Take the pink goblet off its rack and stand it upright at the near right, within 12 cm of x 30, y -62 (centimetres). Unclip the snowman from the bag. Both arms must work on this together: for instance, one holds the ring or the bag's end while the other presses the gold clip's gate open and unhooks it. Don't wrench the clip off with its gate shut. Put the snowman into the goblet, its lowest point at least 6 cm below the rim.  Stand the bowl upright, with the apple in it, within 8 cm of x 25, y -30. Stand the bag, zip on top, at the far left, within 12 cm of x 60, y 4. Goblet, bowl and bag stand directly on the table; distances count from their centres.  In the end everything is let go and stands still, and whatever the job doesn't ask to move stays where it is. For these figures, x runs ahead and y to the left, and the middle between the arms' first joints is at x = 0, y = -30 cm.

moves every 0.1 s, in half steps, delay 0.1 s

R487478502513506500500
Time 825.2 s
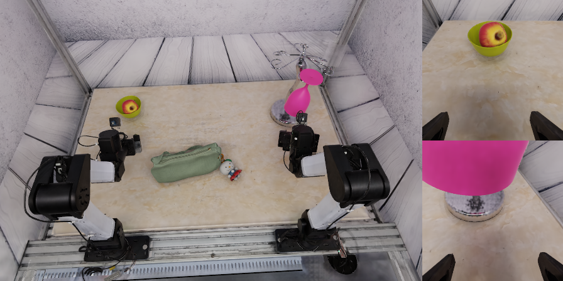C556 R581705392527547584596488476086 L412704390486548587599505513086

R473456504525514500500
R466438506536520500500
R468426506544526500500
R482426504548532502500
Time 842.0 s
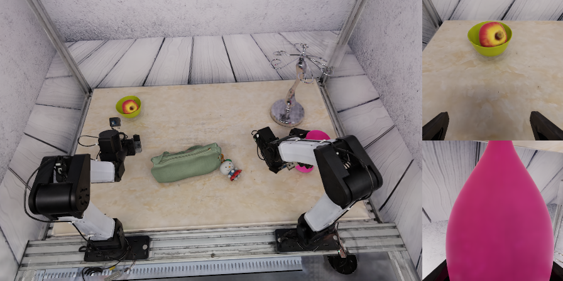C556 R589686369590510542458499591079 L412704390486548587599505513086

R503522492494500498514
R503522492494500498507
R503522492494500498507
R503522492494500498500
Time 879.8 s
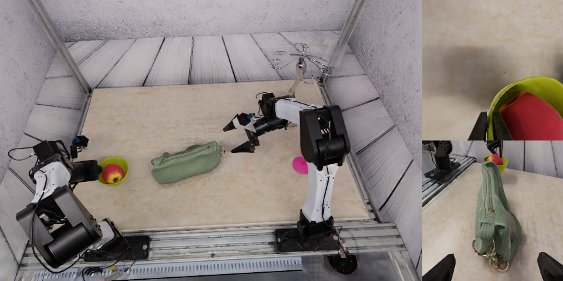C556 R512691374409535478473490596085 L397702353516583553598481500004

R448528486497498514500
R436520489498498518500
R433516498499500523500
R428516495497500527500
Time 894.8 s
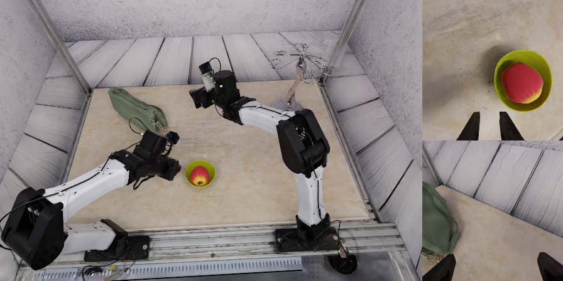C556 R487673424447537576582500557085 L467700353537584539587483454019

hold
hold
hold
hold
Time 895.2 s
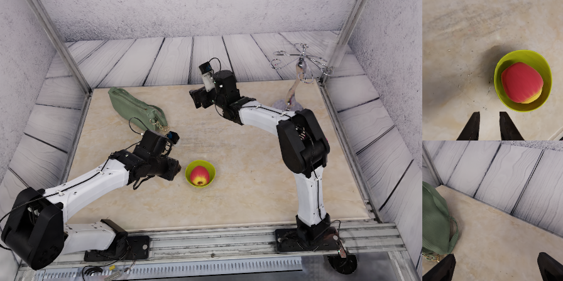C556 R487673424447537576582500557085 L467700353537584539587483454019

hold
hold
hold
hold
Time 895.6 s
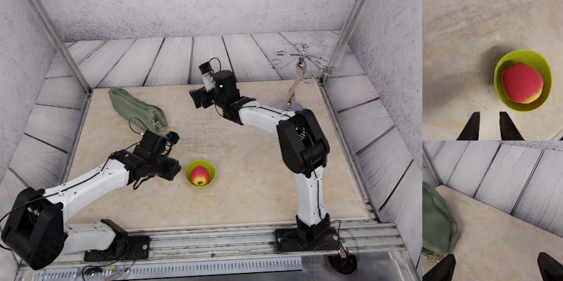C556 R487673424447537576582500557085 L467700353537584539587483454019

hold
hold
hold
hold
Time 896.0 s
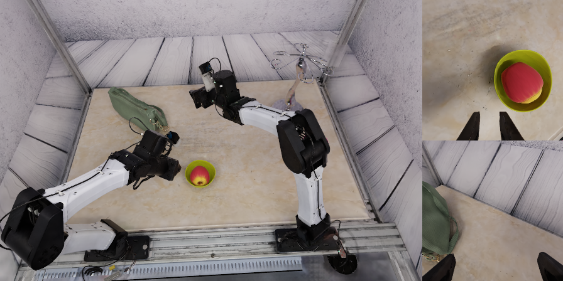C556 R487673424447537576582500557085 L467700353537584539587483454019

done
